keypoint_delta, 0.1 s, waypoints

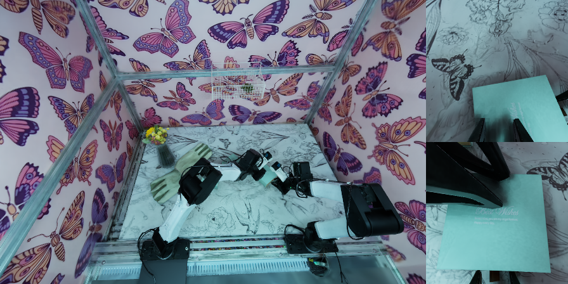R 304 841 444, -41 76 49, 77 0 64, 27. L 248 823 507, 69 63 36, 46 0 -89, 28. Camera 872, -2 76 65, 100 2 0

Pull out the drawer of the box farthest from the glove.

R500506502493498496499499503 L499513501503500496499500504
